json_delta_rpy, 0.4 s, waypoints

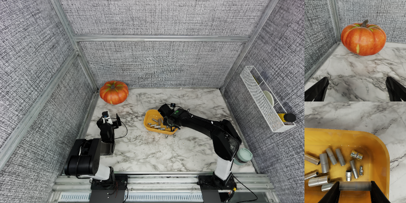R 351 -64 85, 47 -8 -88, -14 -99 1, 45. L 366 350 124, 96 23 -18, 23 -97 0, 92. Camera -109 66 872, 63 0 -78, 0 -100 0

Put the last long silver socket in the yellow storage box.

{"right": {"position": {"x": 36.2, "y": -5.4, "z": -23.6}, "rotation": {"roll": -0.5, "pitch": -2.5, "yaw": -8.2}, "grip": 0.00}, "left": {"position": {"x": 0.1, "y": 0.0, "z": 0.2}}}
